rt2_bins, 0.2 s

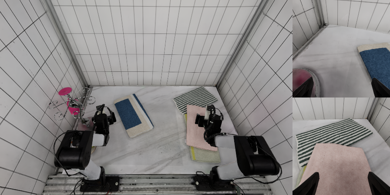R 376 -334 93, 89 -16 -43, -15 -99 6, 82. L 390 337 97, 90 23 -37, 27 -96 5, 91. Camera -126 63 879, 65 -1 -76, -1 -100 0

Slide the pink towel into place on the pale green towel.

0 107 133 136 104 148 156 80 128 128 128 128 128 128 0
